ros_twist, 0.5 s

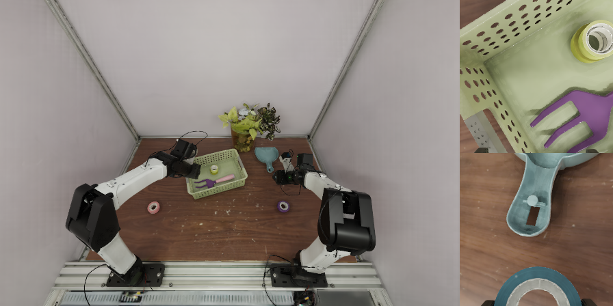R 405 -302 64, 53 30 -79, 22 -95 -22, 53. L 400 132 124, 45 -10 -89, -24 -97 -1, 62. Camera -53 -64 794, 65 2 -76, 0 -100 -2

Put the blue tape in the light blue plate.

right_twist: {linear: {x: 0.202, y: -0.090, z: -0.016}, angular: {x: 0.14, y: 0.08, z: -0.09}}
right_gripper: {position: 0.040}
left_twist: {linear: {x: -0.002, y: 0.000, z: 0.001}, angular: {x: 0.00, y: 0.00, z: 0.00}}
left_gripper: {position: 0.062}
